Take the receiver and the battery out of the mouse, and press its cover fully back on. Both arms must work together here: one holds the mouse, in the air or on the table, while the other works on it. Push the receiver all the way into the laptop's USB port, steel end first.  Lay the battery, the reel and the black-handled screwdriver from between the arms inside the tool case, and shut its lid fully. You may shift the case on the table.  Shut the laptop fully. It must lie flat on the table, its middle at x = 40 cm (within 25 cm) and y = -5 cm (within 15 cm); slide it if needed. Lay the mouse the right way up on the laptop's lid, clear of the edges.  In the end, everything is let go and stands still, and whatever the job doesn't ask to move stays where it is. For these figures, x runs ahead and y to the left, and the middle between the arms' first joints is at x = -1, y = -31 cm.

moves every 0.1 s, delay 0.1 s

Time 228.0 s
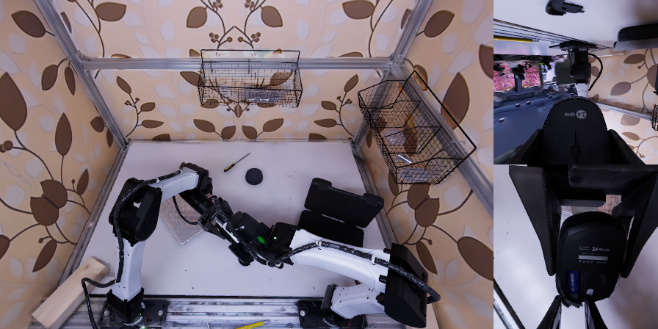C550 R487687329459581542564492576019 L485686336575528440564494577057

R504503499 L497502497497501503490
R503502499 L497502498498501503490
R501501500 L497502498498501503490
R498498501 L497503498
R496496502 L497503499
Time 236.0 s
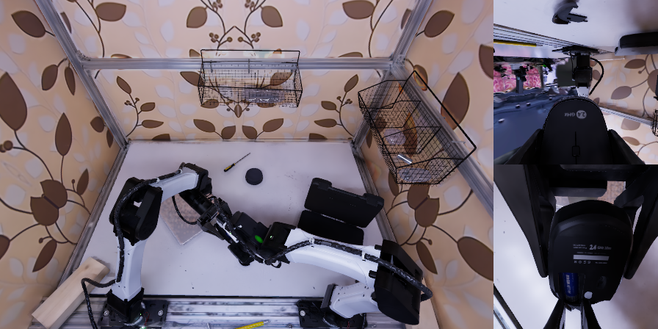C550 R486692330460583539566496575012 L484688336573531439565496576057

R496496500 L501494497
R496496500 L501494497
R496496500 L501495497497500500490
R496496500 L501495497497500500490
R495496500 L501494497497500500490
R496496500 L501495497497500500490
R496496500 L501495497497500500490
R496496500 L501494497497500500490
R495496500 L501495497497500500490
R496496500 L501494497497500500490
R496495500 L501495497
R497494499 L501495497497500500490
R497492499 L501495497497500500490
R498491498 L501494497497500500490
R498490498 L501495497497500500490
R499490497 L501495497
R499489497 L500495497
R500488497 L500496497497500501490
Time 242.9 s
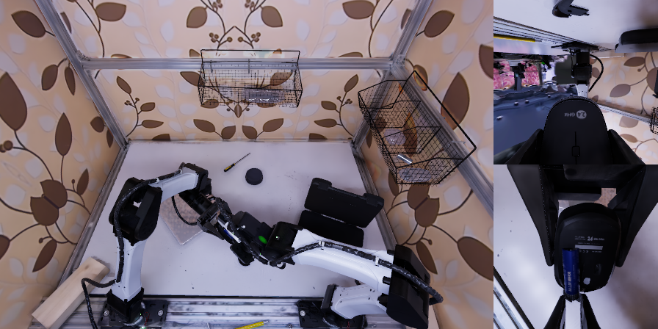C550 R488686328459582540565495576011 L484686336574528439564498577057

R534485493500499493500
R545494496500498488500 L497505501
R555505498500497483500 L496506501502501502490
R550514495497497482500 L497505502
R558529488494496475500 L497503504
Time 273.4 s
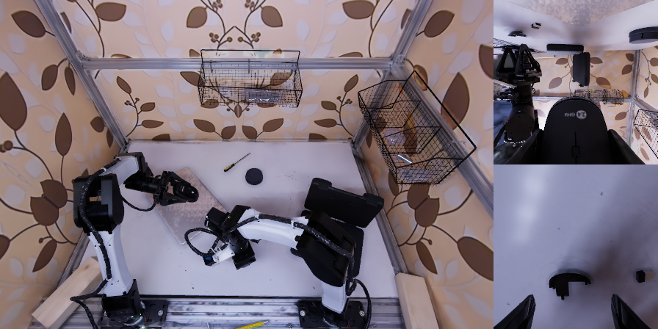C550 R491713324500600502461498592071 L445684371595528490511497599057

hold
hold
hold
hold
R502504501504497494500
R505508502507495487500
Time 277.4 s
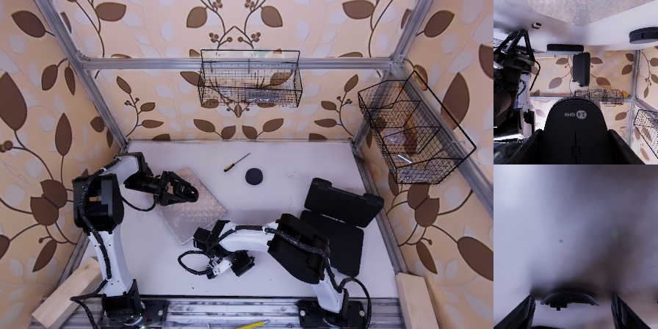C550 R494722325526595518450497587071 L445684371595528490511497599057

R507502498
R506502499
R506502499
R505502499
R505502499
R505502499
R505502499
R505502499
R505502499
R506502499
R505502499
R505502499
R506502499
R505502499
R507501500
R508499500
R509500501
R509500501
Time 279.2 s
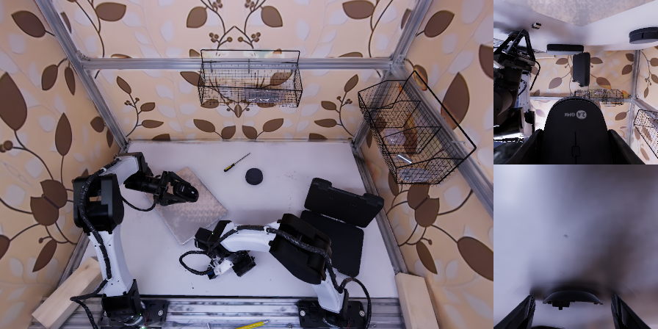C550 R495722325526595518451497587071 L445684371595528490511497599057

R507502501
R507504500
R506504500
R506504500
R506504500
R506504500
R506504500
R506504500
R506504500
R506504500
R506503500
R506504500
R506504500
R506504500
R506504500
R506504500498499498495
R506504500498499498495
R506503500498500499495
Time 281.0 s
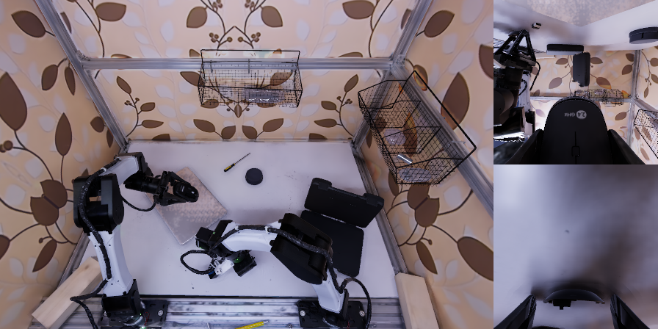C550 R496722325526595518451497587068 L445684371595528490511497599057

R505503500498500499495
R505503500499500499495
R504503500499500498495
R504503500499500498495
R504503499499500499495
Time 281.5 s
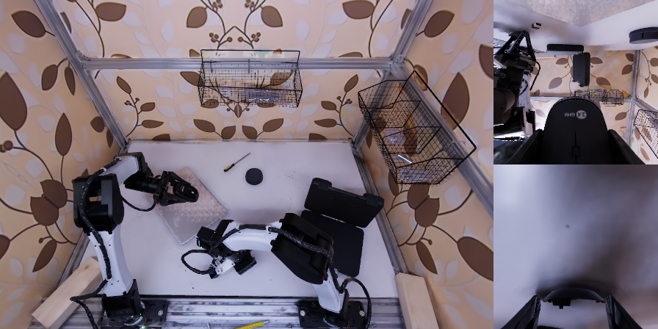C550 R496722325526595518451497587060 L445684371595528490511497599057

R503503499499500499495
R503503499499500499495
R503503500499500499495
R502503500499500499495
R502503500499500499495
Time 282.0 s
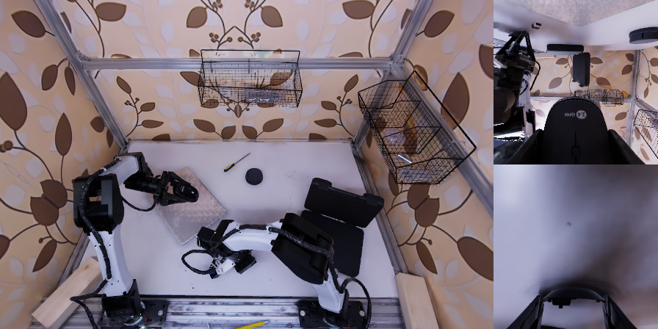C550 R496722325526595518451497587055 L445684371595528490511497599057

R502503500499500499508
R502503500
R502503499
R502503499
R502503499
R502503500
R502503499
R502503500
R502503500
R502503499
R502503499
R502503499
R502503500
R502503500
R502498499
R501494499
R500489499
R499483499
R494481500500503504500
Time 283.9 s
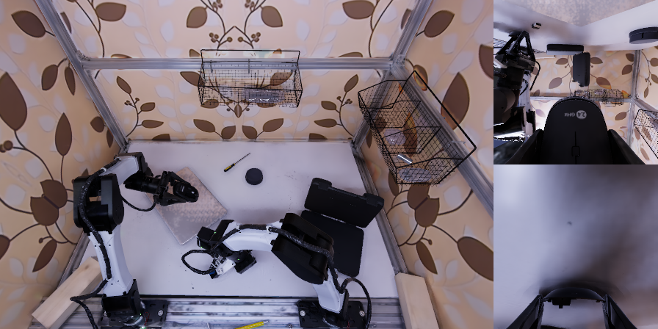C550 R497722325527595518451498587055 L445684371595528490511497599057

R486479501503506510500
R480480503505509516500
R476480504507511521500
R473481504507512524500
R471483505507512526500
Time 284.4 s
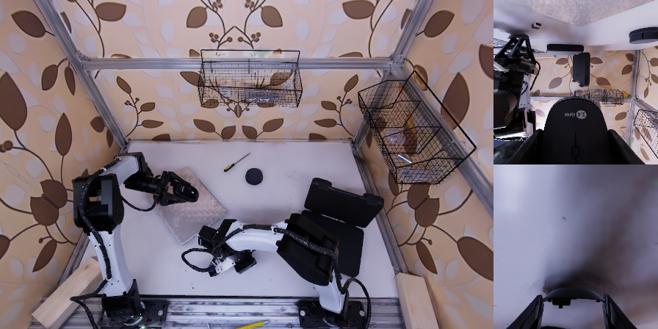C550 R496720324521596518457493590055 L445684371595528490511497599057

R469484506507512527500
R467483507507513527500
R465482508507513528500
R464481508507513529500
R464481507506512530500
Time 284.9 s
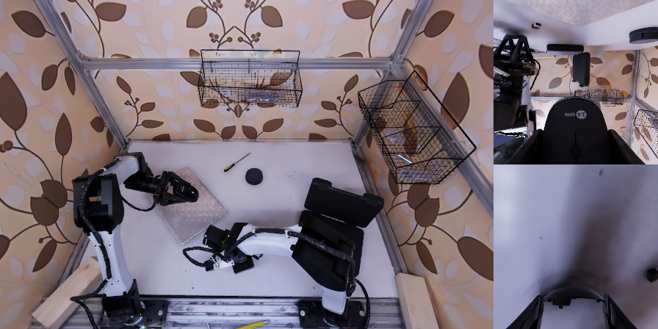C550 R492720324503597522473479594055 L445684371595528490511497599057

R461482508505512531500
R458482508504511532500
R458481508503511532500
R458480507503511533500
R458479507502510533500
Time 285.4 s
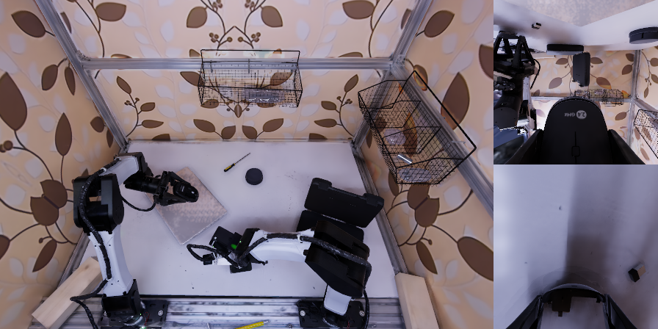C550 R486720325482594528491470595055 L445684371595528490511497599057

R458478507502510533500
R458478507502509533500
R459478507501509533500
R460477507501508533500
R461477506500508532500
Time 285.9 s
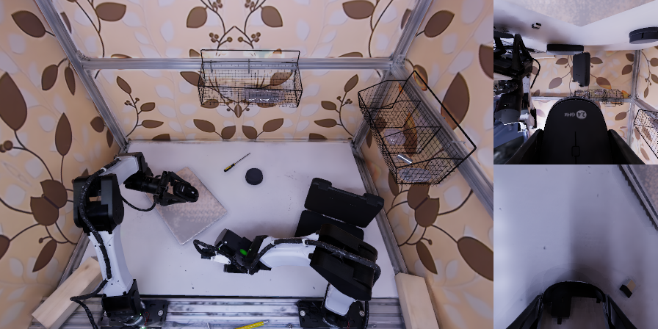C550 R478719327460586532511469595055 L445684371595528490511497599057

R462476506500507532500
R462476506499507532500
R461475507499506533500
R462475507499505533500
R463474507499505533500
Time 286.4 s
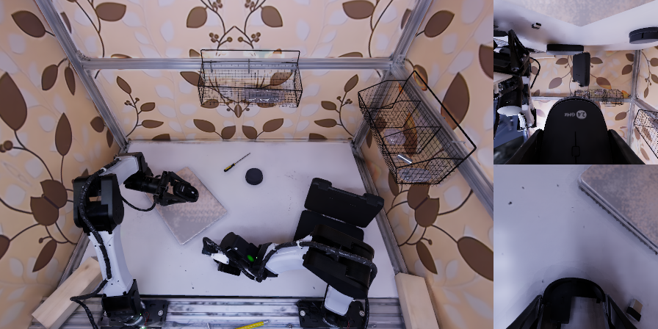C550 R471718327441572535527477593055 L445684371595528490511497599057

R464473506499504533500
R464472506499504533500
R465471505499503533500
R466470505499502533500
R470472504499501530500
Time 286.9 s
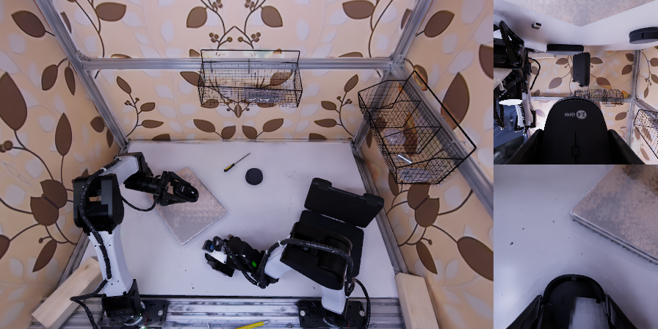C550 R464718329425554537538489592055 L445684371595528490511497599057

R474474503499500527500
R481477501500500521500
R488480500501499517500
R493481499502499513500
R496483498502499510500
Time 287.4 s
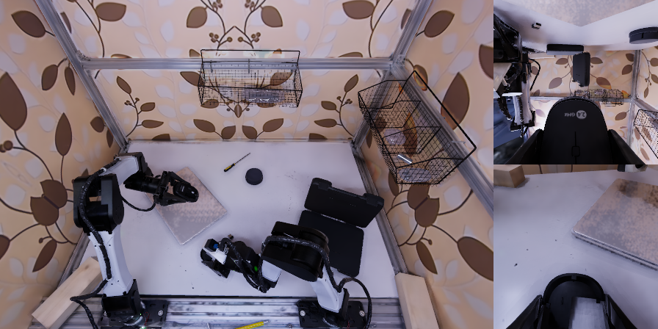C550 R460718329416540537540499591055 L445684371595528490511497599057

R498484498501499508500
R498485498501500508500
R499487498501500507500
R500487498501500507500
R500489498501500506500
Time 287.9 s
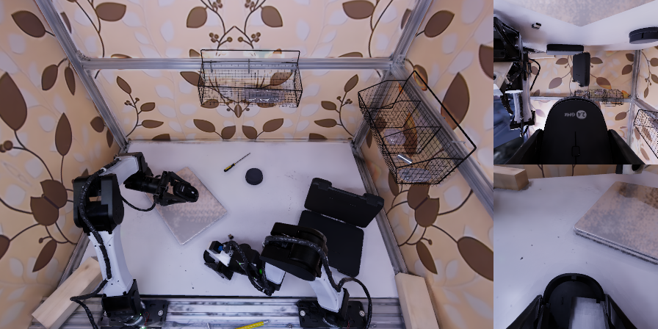C550 R463718327415538537540500592055 L445684371595528490511497599057

R500490498501500505500
R500491498500500504500
R501492498500500502500
R502493498499500501500
R503495498
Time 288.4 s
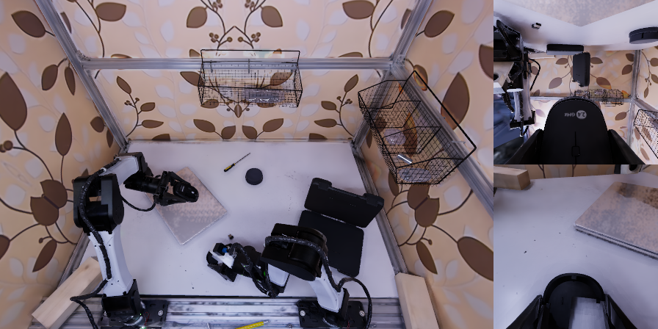C550 R466718326415537537540500592055 L445684371595528490511497599057

R501495499499500500500
R501495498
R502496498498499499500
R502496498
R500496499
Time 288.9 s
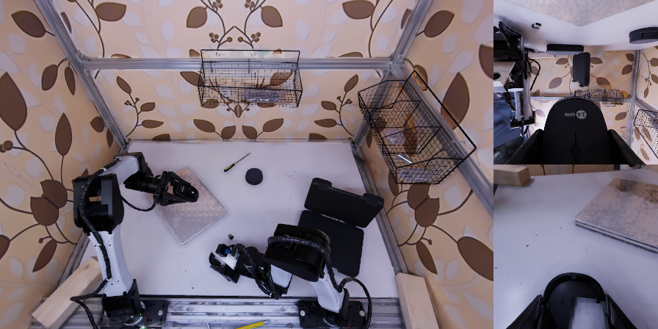C550 R468718325416539537540500592055 L445684371595528490511497599057

R497496499
R496495500
R496495500
R496495500
R496495500
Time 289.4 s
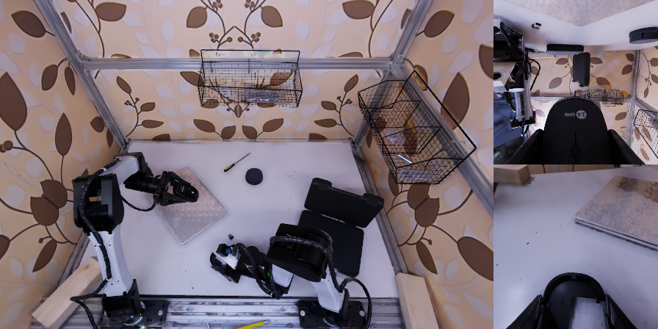C550 R469718325416540537540500592055 L445684371595528490511497599057

R496495500
R496495500
R496495500
R496495501
R497495501
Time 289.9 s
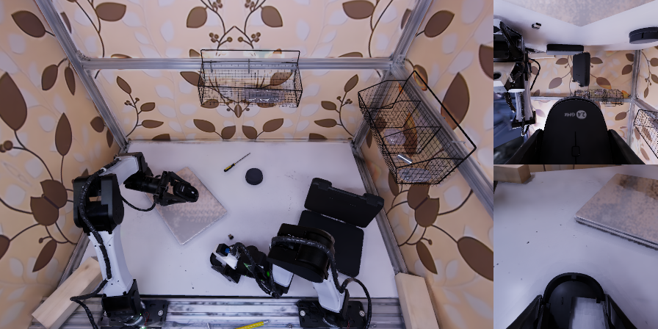C550 R469719324416541536540501592055 L445684371595528490511497599057

R497495501
R498495501
R498495501
R498495501
R498496501
R498496501
R498496501
R498496501
R498496501
R498496501
R499496501
R499497501
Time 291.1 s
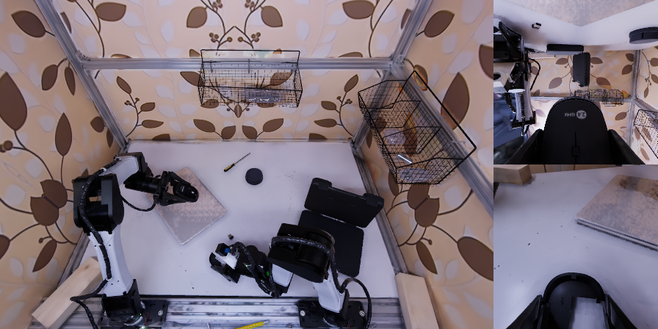C550 R468718324416541536539501592055 L445684371595528490511497599057

R500498501
hold
hold
hold
hold
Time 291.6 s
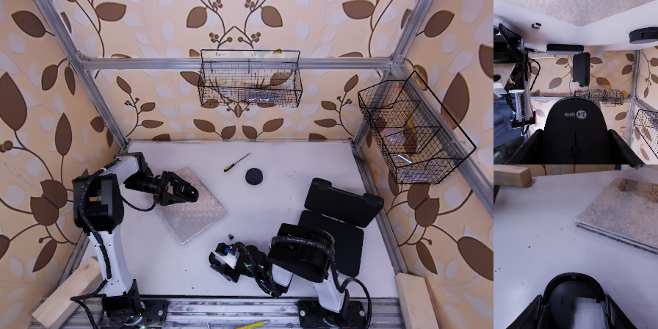C550 R468717325415539536539501592055 L445684371595528490511497599057

R498498501
R497495501
R495493502
R495492502
R496494502
R497497501499500497500
R497498501498501497500
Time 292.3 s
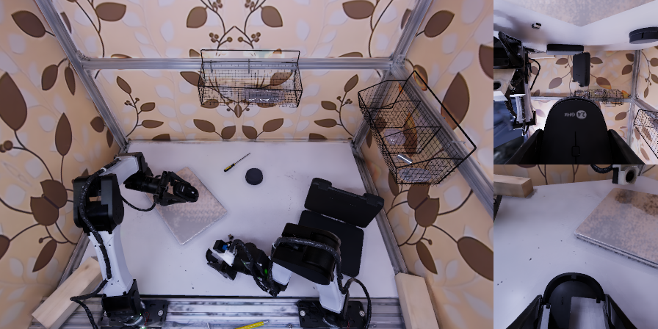C550 R465713326414537536539501592055 L445684371595528490511497599057

R497498501498501497500
R499501501499501497500
R500503500499500497500
R501505499499500496500
R501505499499500497500
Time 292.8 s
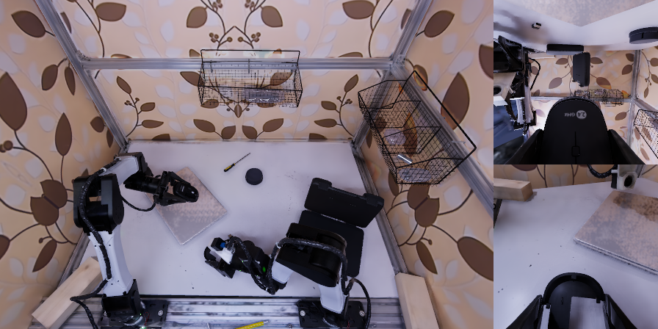C550 R464711327415537536540501592055 L445684371595528490511497599057

R501503499
R501502500
R500502500
hold
hold
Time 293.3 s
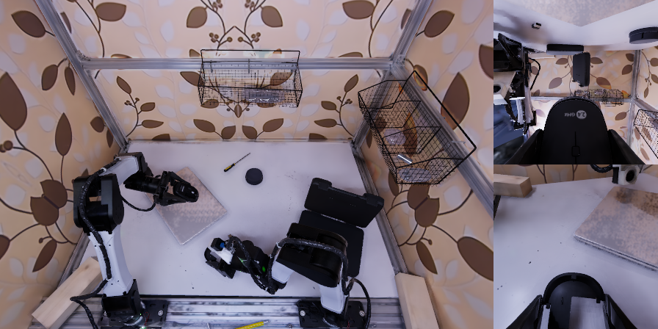C550 R465712326415539536540502592055 L445684371595528490511497599057

hold
hold
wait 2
R503500498498500493500
R507502496495500487500
R510503495493500482500
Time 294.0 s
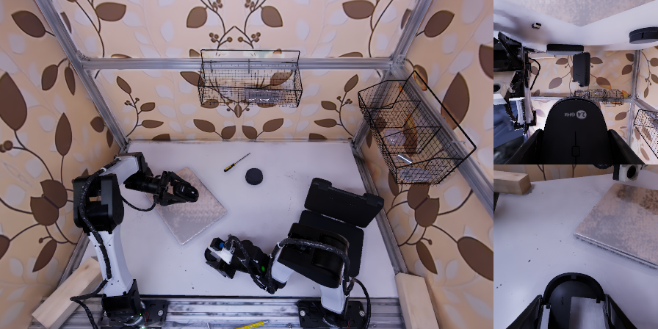C550 R465712326416542536540502592055 L445684371595528490511497599057

R513510494491499478500
R517521492489499473500
R521527490488499471500
R523527488488499470500
R524525488489499471500
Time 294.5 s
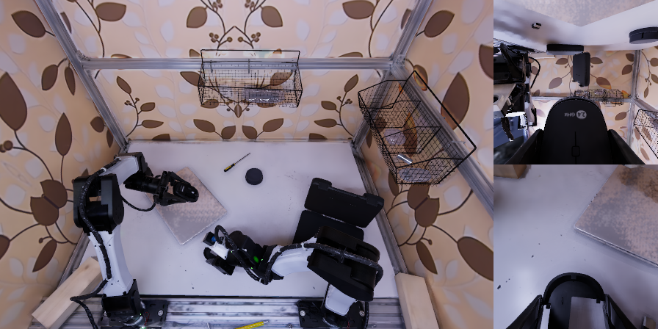C550 R466709326426560531540501592055 L445684371595528490511497599057

R524522488489499471500
R525519488489499472500
R525518489489499473500
R525519488489499473500
R524522489489499473500
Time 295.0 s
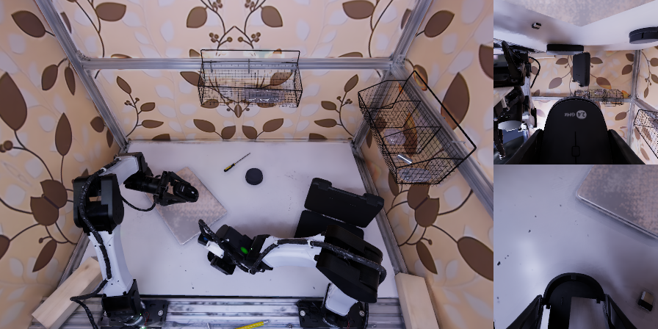C550 R470711324445580524540500592055 L445684371595528490511497599057

R524525488489498473500
R525526488489498473500
R525524488489498473500
R524522489490499474500
R523521489490499474500
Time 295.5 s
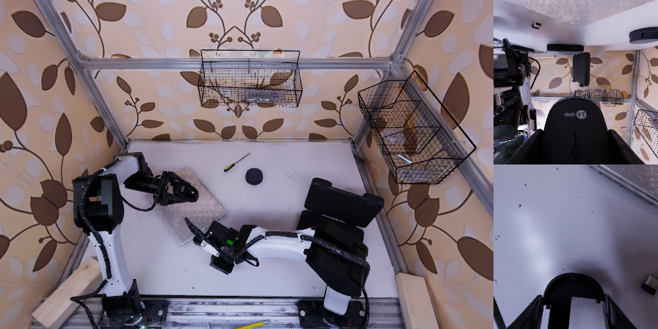C550 R473714322467593515539499592055 L445684371595528490511497599057

R525520489490499474500
R525519489490499474500
R525518489490499475500
R525517489490499476500
R524516489490499477500
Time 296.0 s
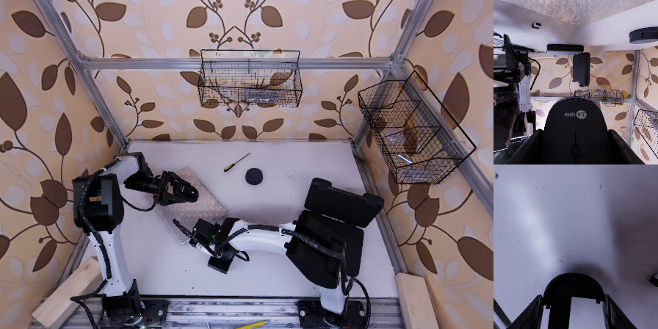C550 R475716321488599507538498593055 L445684371595528490511497599057

R524514489491499478500
R524513489491499478500
R525513489491499478500
R524513490491500477500
R525512490490500477500
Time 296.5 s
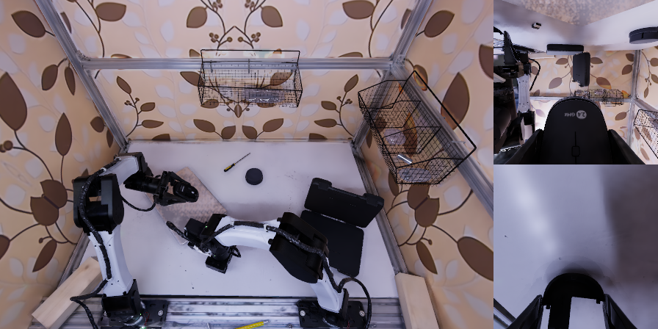C550 R477718321505600500537498593055 L445684371595528490511497599057

R525512489490500477500
R527511488490500476500
R528511488490500476500
R530512487490500474500
R530512487491500478500
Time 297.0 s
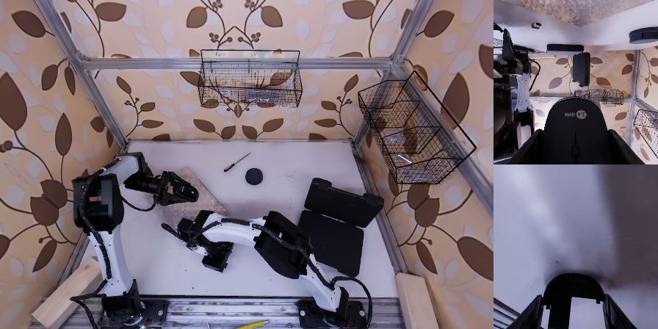C550 R477719321519598495537498593055 L445684371595528490511497599057

R530512487492500481500
R530513487493500483500
R527513488493500484500
R525513489494500486500
R523513490494500486500
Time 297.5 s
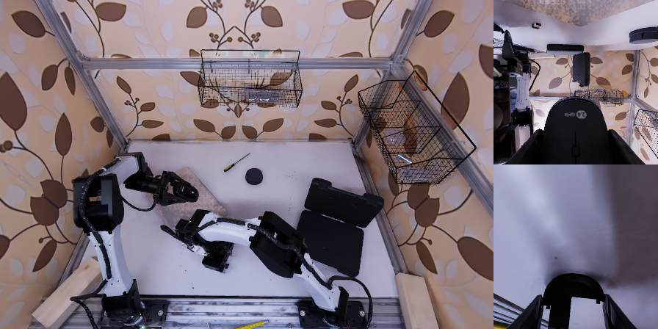C550 R479719320526596492536498593055 L445684371595528490511497599057

R522512490495500488500
R521512491495500488500
R519512491495500490500
R515510493496500492500
R511509495497501494500
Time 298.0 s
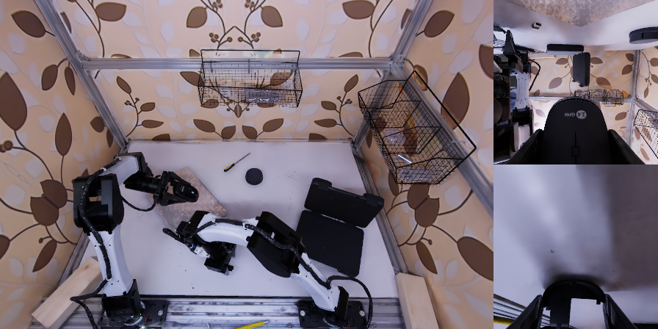C550 R482720319532594490536498593055 L445684371595528490511497599057

R508507496498501496500
R506506496498501497500
R504505497
R502504498
R501503498
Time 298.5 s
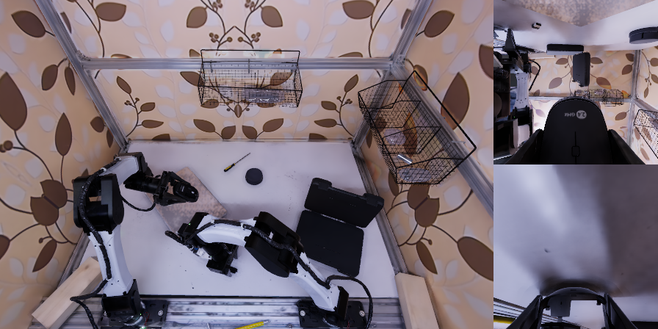C550 R484721318536593489536498593055 L445684371595528490511497599057

R501503499
R500502499
R500502499
R501502500
R501502500
R501502500
R501502500
R501502500
R501502500
R500502500
R501502500500500500514
R501502500500500500509
R500502501
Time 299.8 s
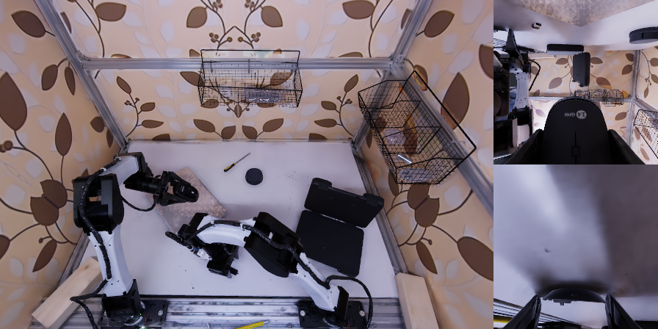C550 R485722317537592488535497593063 L445684371595528490511497599057

R499502502
R498502501
R498502501
R498502501
R498502501
R498502501
R499502501
R498502501
R499502501
R498502501
R498502501
R498502501
R498502501
R498502501
R498502501
R499502501
R498502501
R497500502
R496499504
R495499505
R494498506
R495500506
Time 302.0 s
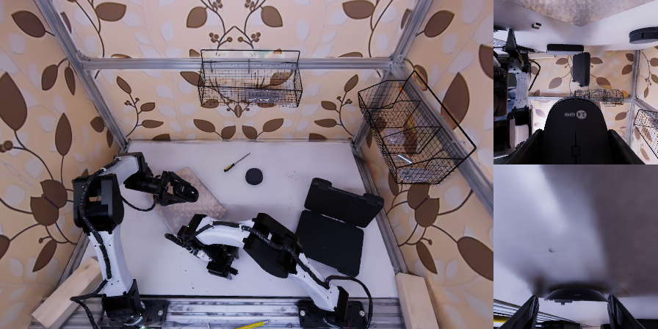C550 R485722317539592489535497594064 L445684371595528490511497599057

R495502506
R494502506500501503500
R494502506500501503500
R494502505500501503500
R494502505500501503500
R495502506500501503500
R494502506500501503500
R494502505500501503500
R494502505500501503500
R494502506500501503500
R494502506500501503500
R495502506500501503500
R494502506500501503500
R495502506500501503500
R494499505500501503500
R494495505500501503500
R494492505500501503500
R494489505500501503500
R494491505500501503500
